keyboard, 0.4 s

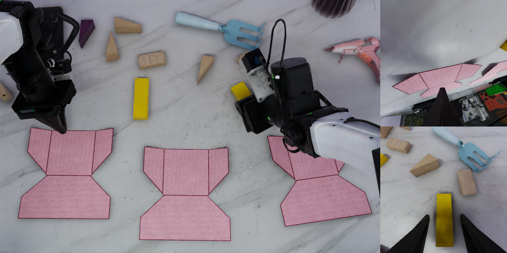R 143 822 401, -32 76 56, 87 0 50, 55. L -233 803 330, 24 89 -39, 96 -26 0, 0. Camera 850, 2 92 38, 100 -2 0

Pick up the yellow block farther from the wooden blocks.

R> f1
